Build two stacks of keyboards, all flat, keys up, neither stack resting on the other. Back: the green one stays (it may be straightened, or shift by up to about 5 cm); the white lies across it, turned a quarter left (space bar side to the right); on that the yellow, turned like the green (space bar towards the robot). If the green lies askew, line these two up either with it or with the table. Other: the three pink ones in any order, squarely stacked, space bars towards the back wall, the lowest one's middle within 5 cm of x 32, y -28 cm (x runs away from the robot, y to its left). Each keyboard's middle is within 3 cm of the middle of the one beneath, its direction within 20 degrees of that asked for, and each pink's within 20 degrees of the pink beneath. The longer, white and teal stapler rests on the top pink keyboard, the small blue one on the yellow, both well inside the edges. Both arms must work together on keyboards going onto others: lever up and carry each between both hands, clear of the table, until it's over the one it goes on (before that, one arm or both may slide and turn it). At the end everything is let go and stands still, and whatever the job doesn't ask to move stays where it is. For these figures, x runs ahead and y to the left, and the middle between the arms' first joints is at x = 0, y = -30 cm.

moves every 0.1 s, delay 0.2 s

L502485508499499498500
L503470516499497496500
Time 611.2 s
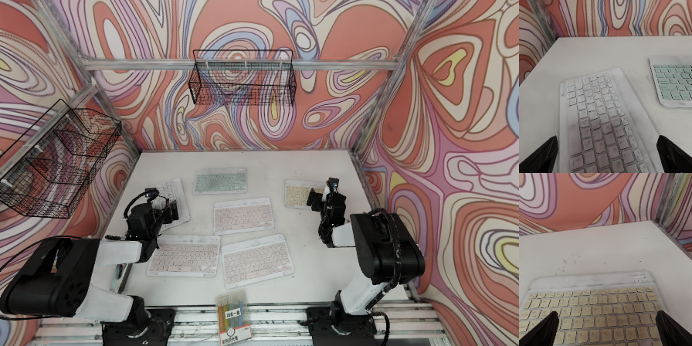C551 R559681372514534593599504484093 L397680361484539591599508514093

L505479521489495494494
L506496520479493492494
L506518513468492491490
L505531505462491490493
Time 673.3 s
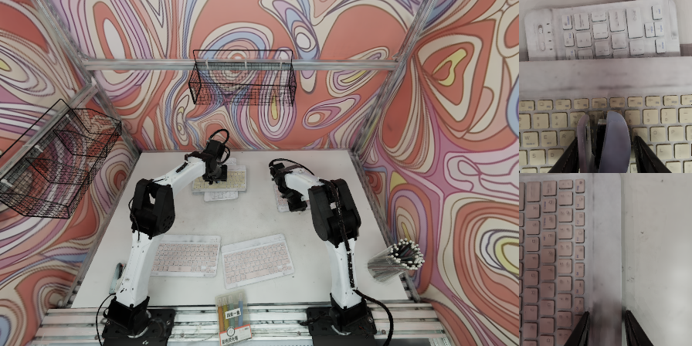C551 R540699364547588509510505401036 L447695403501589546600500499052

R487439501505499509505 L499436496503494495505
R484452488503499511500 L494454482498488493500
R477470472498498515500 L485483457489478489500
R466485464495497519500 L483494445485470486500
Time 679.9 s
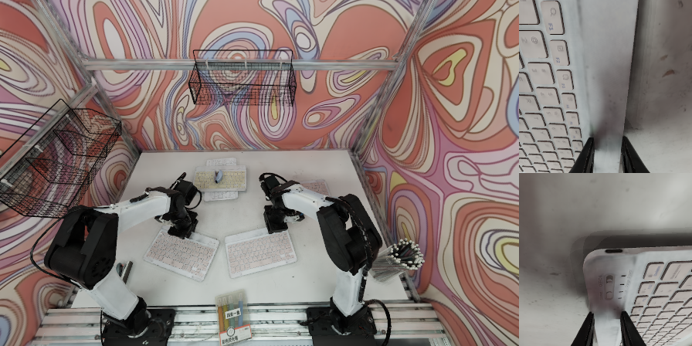C551 R503696338480598493524498403026 L425699333499600498538502592026

R505507504497468497500 L501498493502553503500
R502507500497462497500 L501498492502553503500
R497508492497455497500 L501497493503550503500
R494508485497452496500 L502496496504546502500
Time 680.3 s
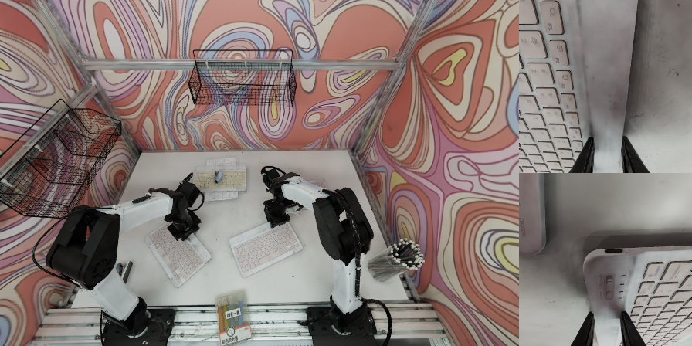C551 R504696343482598490545499411026 L426700332497600498577503564026

R488508479497449496500 L502496497504541502500
R484508475498448495500 L501496499505537502500
R483508473498448495500 L501497500505534502500
R483508473498448495500 L500497500505531501500
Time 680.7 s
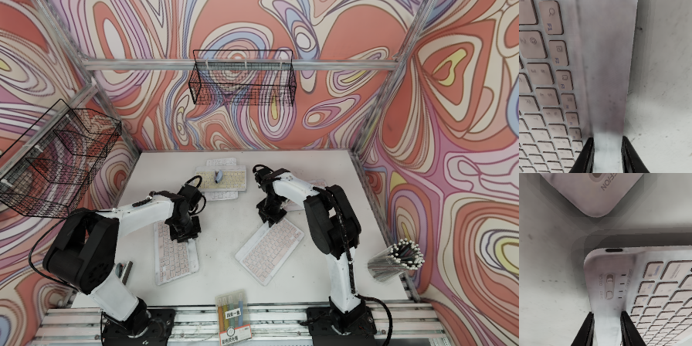C551 R500696341489598484579499439026 L428700329497600499596503527026

R483508472498448495500 L500497501505529501500
R484508472498449495500 L499497501505528501500
R484508472498449495500 L499496501505528501500
R485508472499449495500 L498496501506527501500
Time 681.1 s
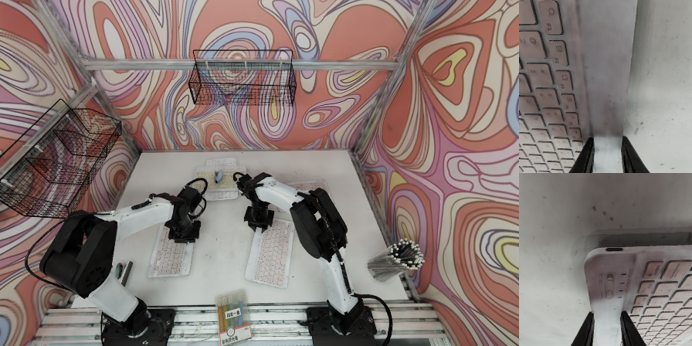C551 R491696333499598482599499485026 L428700328497600499600503500026

R485508474499450494500 L497497501506527500500
R486508475500450494500 L495497501506527500500
R487508479500450494500 L493497502506528500500
R489508480500449494500 L492497502506528500500
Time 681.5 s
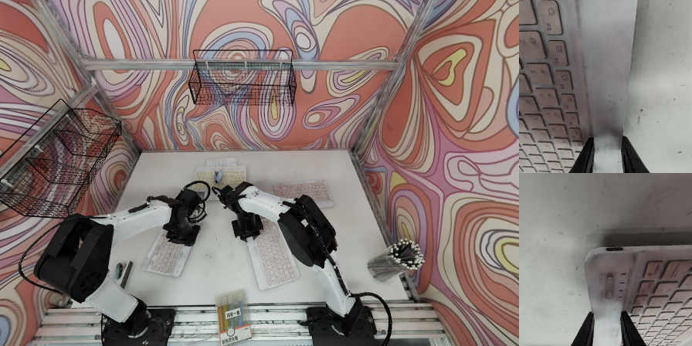C551 R483696325508599485594498535026 L427700325497600500597503476026

R490507485500449494500 L488497502506529500500
R490507488501449494500 L486497503506529500500
R490507494501449494500 L483497503506531500500
R491507498502449494500 L482497503506532500500
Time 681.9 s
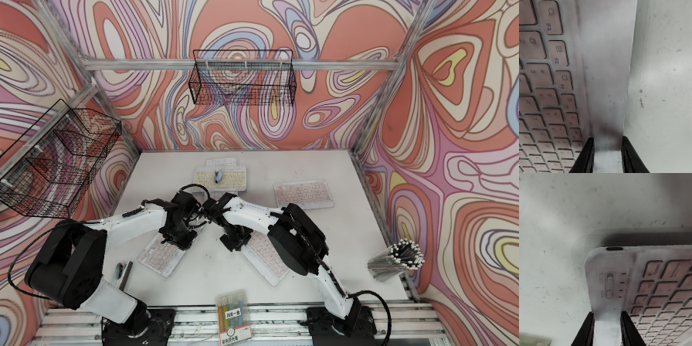C551 R476696318514599492566496575026 L424700323497600501588503452026

R490507506502449493500 L479497503506534500500
R490507511502449493500 L477497504506536500500
R492509514502455493500 L478500504505534500500
R497510514501460493500 L481502504504531500500
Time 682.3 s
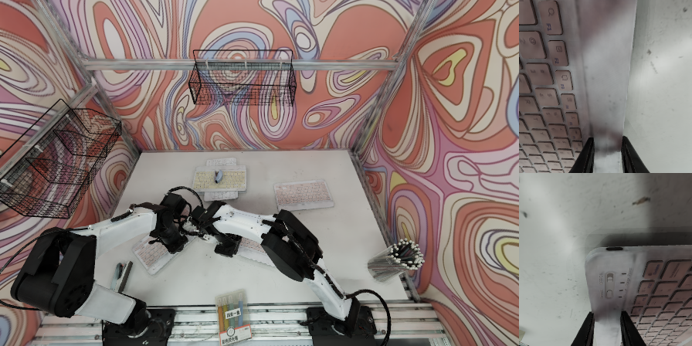C551 R471696317516599501523495597026 L418700321498600502571502430026

R501510510501473494500 L490502505504523500500
R501509507502483495500 L496502504504516500500
R501508506502491496500 L501501503504510500500
R501508505502495497500 L502501502503506499500
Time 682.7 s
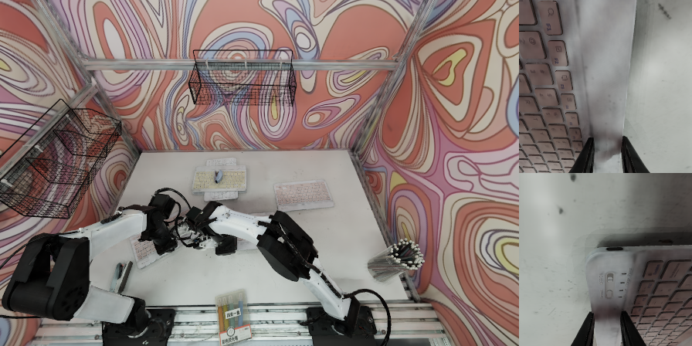C551 R470697319517598507489495599026 L411700321498600503553503415026

R501508504502497497500 L502500502503504499500
R501508504502497497500 L502500502503503499500
R500507503502498498500 L502500502503502499500
R499505502 L502500503503501499500
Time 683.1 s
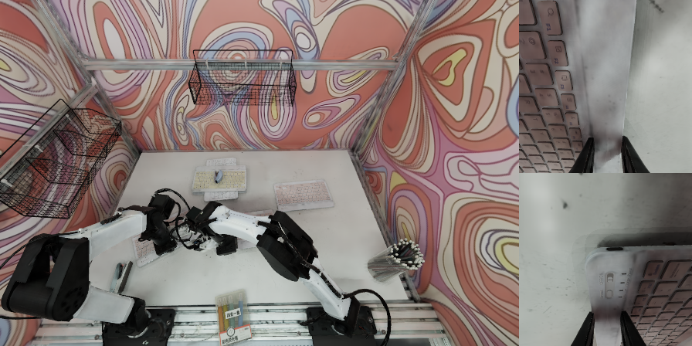C551 R470697320519598508484495599026 L411700321498600503548504413026

R499501501 L502499504
L502499504
L502499503
L502499503
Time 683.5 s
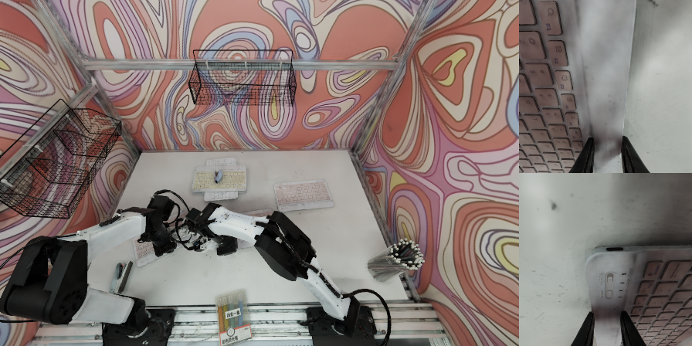C551 R470699321519598510483494598026 L411700320498600504547505412026

L501499502
L501499502
R501503499 L501501502
R501505499 L501504502
R501506499500500499514 L501505502500500499514
R502506499499500499506 L501505502500500499507
R502502498499501499508 L501501501500500500509
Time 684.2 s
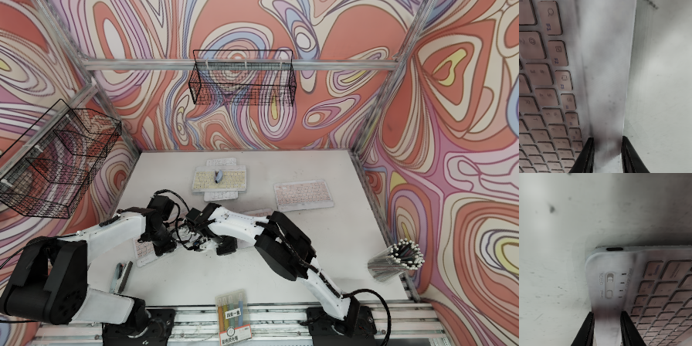C551 R470699321519598510482493598028 L411700321498600505547505412028

R501499497 L499497497
R496475499500501503511 L499477503502500501511
R491452501501501507509 L500456509506500500509
R486451503500499511506 L491460501503500501507
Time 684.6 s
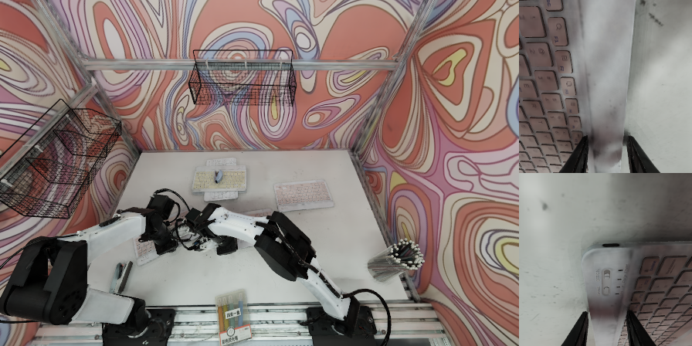C551 R470698322520597512482492598039 L412700323500600508547507412040

R484459502498497513500 L481477485497499502500
R480471501494494517500 L465496467490499503505
R474481502491491520500 L456501461489500503500
R468492505488489523500 L453502459491501503507
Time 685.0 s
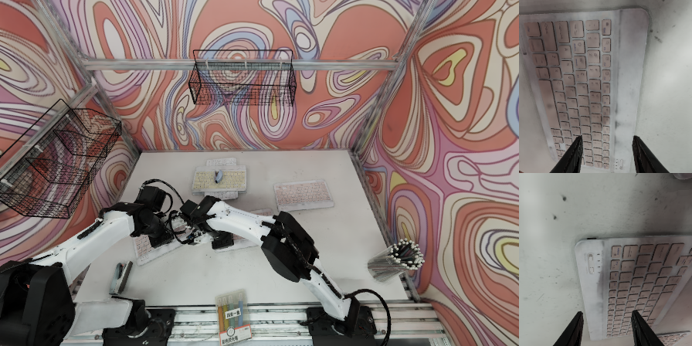C551 R466689324512598515481487597047 L410688327501598518548516414049

R463497509488489525500 L457503459493503502505
R458494510488488527505 L467509462493505502505
R454493508488487529505 L476513466493506501500
R453495507488487529505 L490515474491506499500
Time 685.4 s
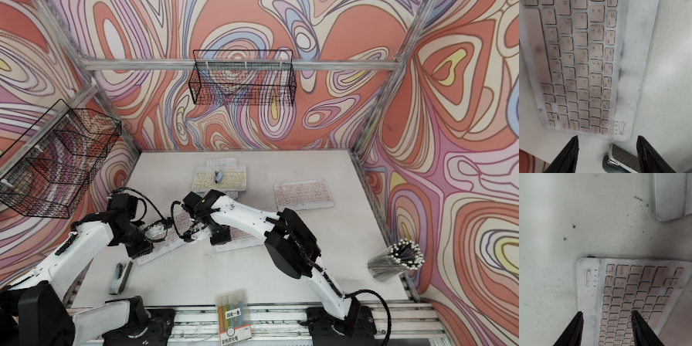C551 R460688326496600507474492596048 L394687318497599516552515416056

R454498506488487529500 L497515481489505498500
R454499506488487529500 L502511488491504498500
R454497507488486530500 L502509489492502498500
R454495507488486531500 L502506491494501499500
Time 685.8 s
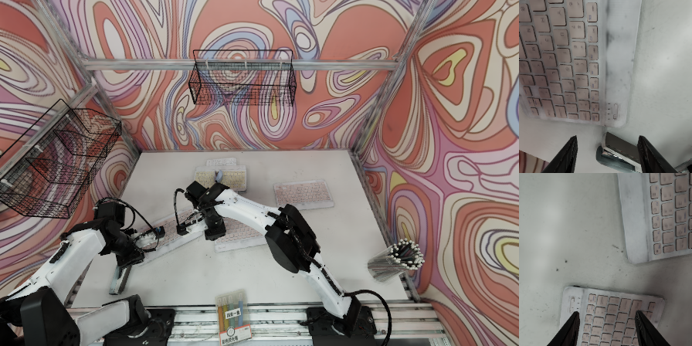C551 R449688329473596497465493594054 L390690312497599512549512413058

R454494507488486531500 L501506491494500499500
R460495505489488528500 L501505491494500499500
R465495504491489525500 L501505491494500499500
R478508498492492518500 L501514492495500499500
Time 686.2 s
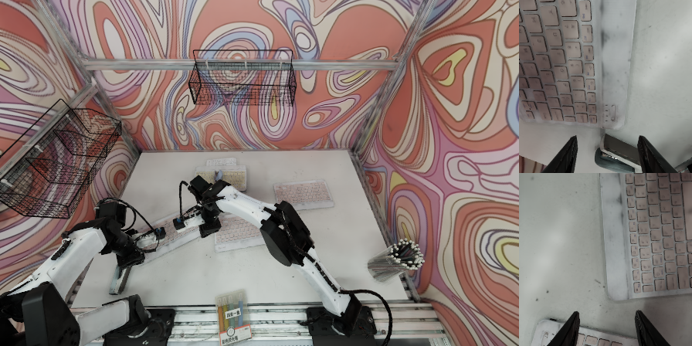C551 R438689332453587485457492590054 L390691311498599510548510413058

R488520496492494512500 L501522493496500499500
R493517496493496508500 L500519495
R496513497494497506500 L499510501
R497506498495498505500 L497501506
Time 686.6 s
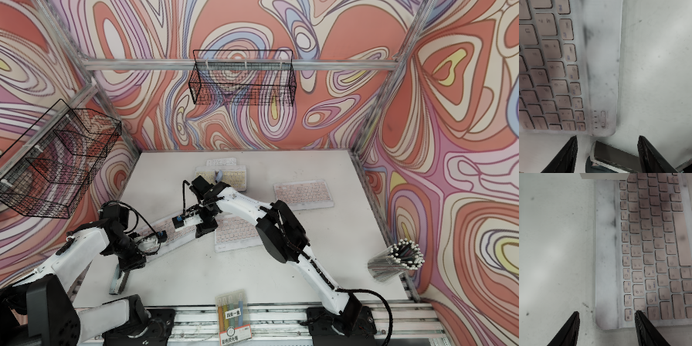C551 R433693332444580478453491588054 L391695308500600504548504412058

R497500499496499506500 L498500504
R498500499495499505500 L498500503
R498500498495499505500 L498500502
R498498499496499505500
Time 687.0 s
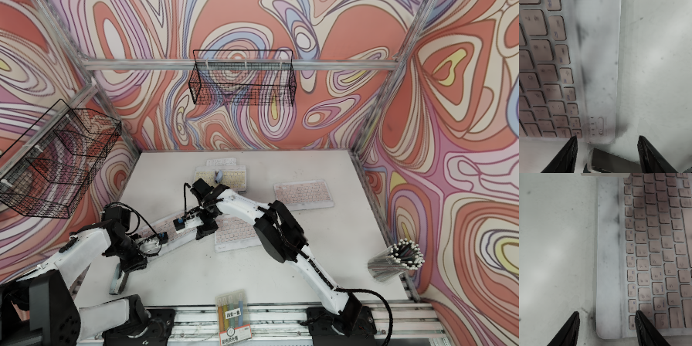C551 R432696332444579477452491587054 L391697309499600505547505412058

R498499498497499503500
R499500497498499502500
R499500498
hold
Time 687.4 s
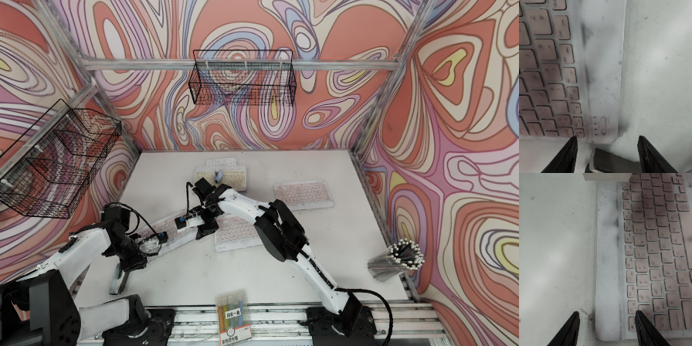C551 R432695332441576474452492587054 L390697309499600506548505412058

hold
hold
hold
R501508500 L499506501
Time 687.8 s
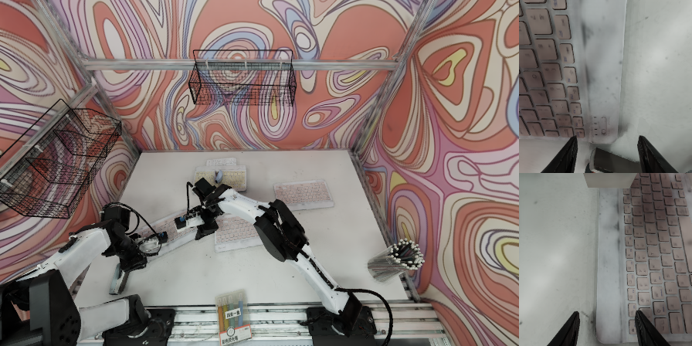C551 R431695332440575473451492587054 L390697309499600506548505412058

R501514501500500498500 L498511502
R501518501 L499515501
R501518502 L499516501
R500515502 L500513502
R501517502 L499512502
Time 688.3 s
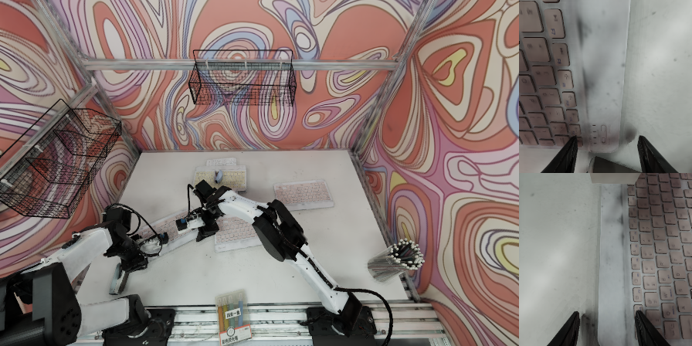C551 R432698331441576472451493587054 L390700309500600504548504412058

R502521501500500498494 L500513500501499501494
R503525501500501497494 L500515500501499501494
R505523499499501496488 L501513499500500500488
R506522497499501494488 L502511497499500500488
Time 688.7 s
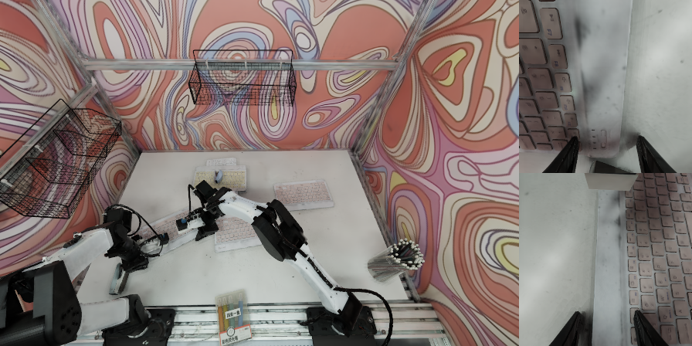C551 R430699333438574473451490586050 L390700310499600506548506412054

R508523496498501493488 L502511496499500500488
R509525495497501492488 L504513493497500499488
R510524496497502492488 L505513491496500498488
R509521496498502492488 L505510490495500498488
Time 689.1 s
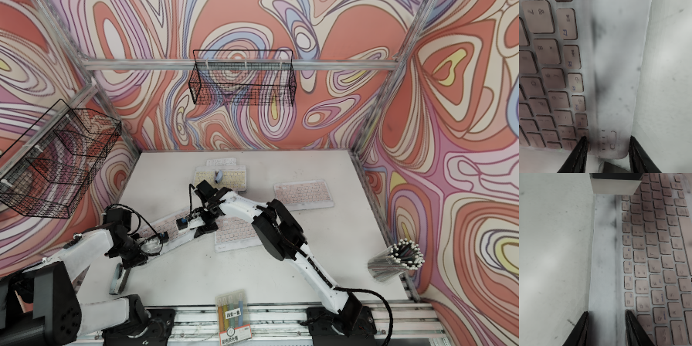C551 R430699333436572474450487586033 L389701312497600509548510413038

R510523496498503491488 L506511490496500498488
R510525496498503491494 L506512490496500498494
R500500500500500500494 L500500500500500500488
R500500500500500500494 L500500500500500500494
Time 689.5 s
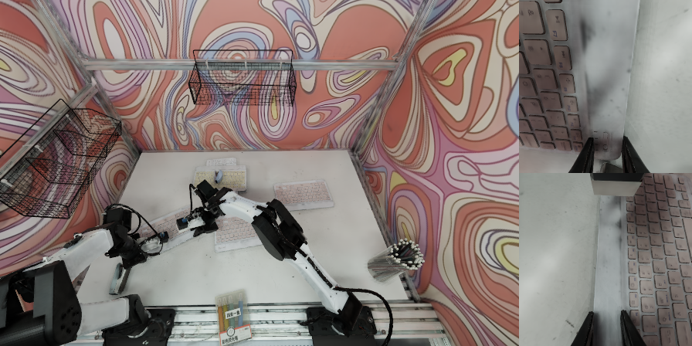C551 R429699334436572474450487586026 L388701312497599509548510413027

R500501500500500500504 L500500499499500500494
R499501498 L500500500500500500494
R504513495498501495500 L503503495498499499504
R509526492497502490500 L505506490496499498500
